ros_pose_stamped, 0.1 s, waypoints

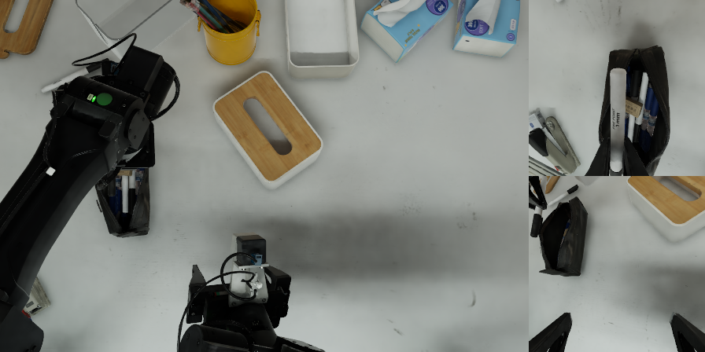R 189 42 125, 68 28 -68, 11 -95 -28, 88. L 365 223 121, 12 33 -94, 10 -94 -32, 10. Camera 153 6 868, 23 -2 -97, 0 -100 2
right_pose: {position: {x: 0.1890, y: 0.0418, z: 0.1253}, orientation: {x: -0.916, y: 0.003, z: -0.370, w: 0.152}}
right_gripper: {position: 0.0881}
left_pose: {position: {x: 0.3647, y: 0.2227, z: 0.1215}, orientation: {x: -0.983, y: -0.041, z: -0.069, w: 0.166}}
left_gripper: {position: 0.0096}

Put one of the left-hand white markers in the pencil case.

right_pose: {position: {x: 0.1886, y: 0.0425, z: 0.1257}, orientation: {x: -0.918, y: 0.003, z: -0.368, w: 0.147}}
right_gripper: {position: 0.0887}
left_pose: {position: {x: 0.3500, y: 0.2224, z: 0.0957}, orientation: {x: -0.972, y: -0.060, z: -0.043, w: 0.224}}
left_gripper: {position: 0.0053}
